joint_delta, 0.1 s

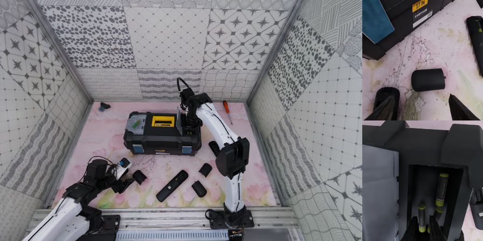R joints 24 118 121 -80 0 22, 400 -124 189, 18 9 -98, 5 -100 -8, 14. L joints -20 41 19 -27 18 22, 193 180 89, 47 -52 -71, -74 -67 0, 69. Camera -86 -51 896, 60 -4 -80, -3 -100 2

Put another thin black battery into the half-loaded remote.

R499486468537491495501 L500500500500500500501
